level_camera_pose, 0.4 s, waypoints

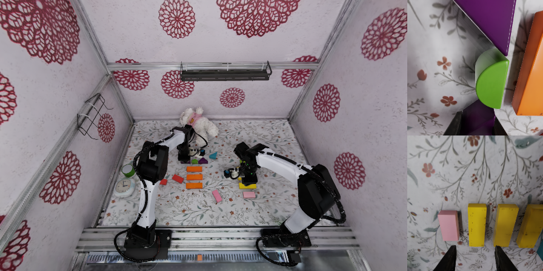R 205 805 373, 1 100 -1, -1 1 100, 42. L -116 867 534, 0 100 0, 0 0 -100, 30. Camera 887, -1 77 64, 100 1 0
R551701343501600499499501600042 L471717383500600500500500400030

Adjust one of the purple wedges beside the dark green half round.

R546699351498600503538498592047 L472716383500600500501500400047
